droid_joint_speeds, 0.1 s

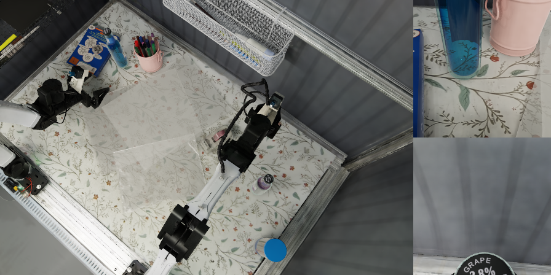R joints 2 131 110 2 -1 -1, 673 -272 203, 94 6 -33, 7 -100 0, 30. L joints 2 98 25 51 4 -1, 410 308 68, 92 -4 -38, -3 -100 4, 93. Camera 244 -343 1120, 23 18 -96, 62 -78 0

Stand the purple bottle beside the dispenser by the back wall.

[-0.01, -0.01, -0.07, 0.06, -0.01, 0.00, 1.00, 0.00, 0.00, 0.00, 0.00, 0.00, 0.00, 0.00]
